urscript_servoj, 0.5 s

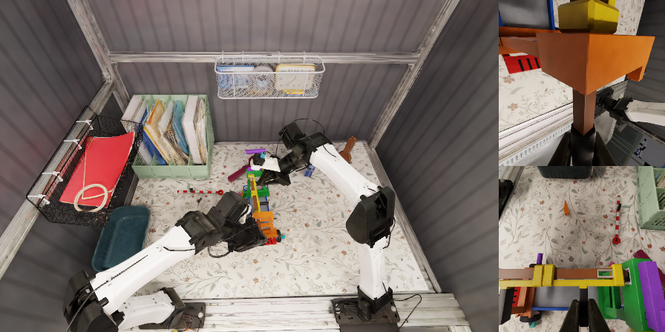R joints 27 122 120 -68 -41 -60, 370 10 211, -9 70 -71, 99 11 -2, 7. L joints -47 69 58 -42 22 -60, 164 26 200, 8 -68 -73, 7 -73 68, 17. Camera -107 67 894, 63 -1 -78, -2 -100 0
servoj([0.4719, 2.1256, 2.0992, -1.1945, -0.7208, -1.0425]) # right
rq_move(235) # right
servoj([-0.8222, 1.1995, 1.0104, -0.7361, 0.3917, -1.0471]) # left
rq_move(207) # left

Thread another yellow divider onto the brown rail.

servoj([0.4721, 2.1313, 2.0993, -1.1966, -0.7170, -1.0376]) # right
rq_move(255) # right
servoj([-0.8211, 1.1985, 1.0202, -0.7727, 0.4189, -1.0419]) # left
rq_move(255) # left
